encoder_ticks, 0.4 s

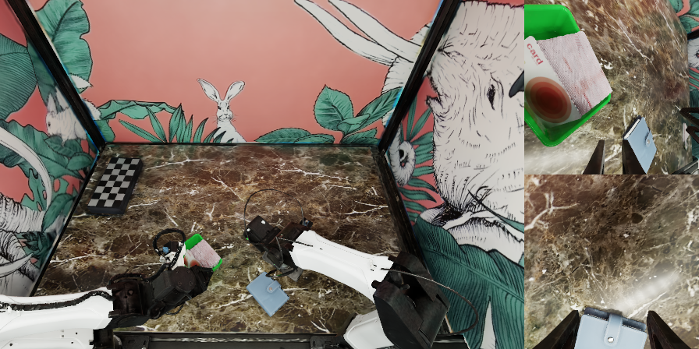R joints 49 82 52 -53 20 82, 209 -151 91, 32 -15 -94, -56 -82 -6, 61. L joints -66 62 22 -5 -24 -80, 170 68 94, 61 -45 -65, 14 -75 65, 15. Camera -128 -75 881, 63 -1 -77, 0 -100 1
2602,2976,2640,1441,2270,2980,61,1297,2751,2300,1991,1777,1141,15

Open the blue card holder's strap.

2670,3033,2680,1371,2152,3169,42,1152,2884,2302,2156,1700,914,10
